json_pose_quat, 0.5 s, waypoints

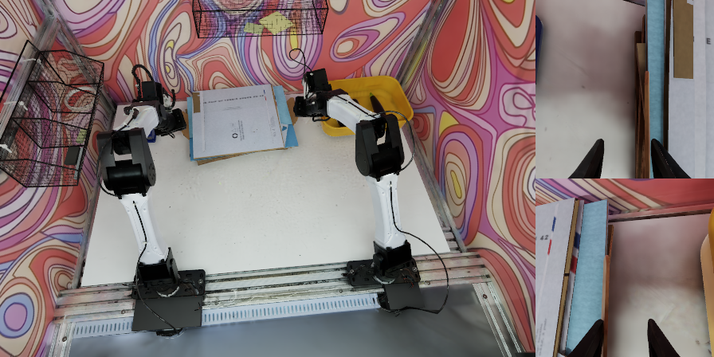R 579 -126 79, 59 25 -77, 11 -97 -24, 39. L 531 313 73, 50 -15 -85, 12 -96 24, 39. Camera -189 39 918, 50 -3 -87, -6 -100 0
{"right": {"position": [0.579, -0.126, 0.079], "rotation": [0.130, -0.941, -0.014, -0.314], "gripper": 0.039}, "left": {"position": [0.531, 0.313, 0.073], "rotation": [0.101, 0.958, 0.090, 0.251], "gripper": 0.039}}

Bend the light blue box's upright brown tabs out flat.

{"right": {"position": [0.582, -0.128, 0.083], "rotation": [0.122, -0.940, -0.016, -0.318], "gripper": 0.040}, "left": {"position": [0.534, 0.314, 0.085], "rotation": [0.092, 0.956, 0.090, 0.265], "gripper": 0.040}}
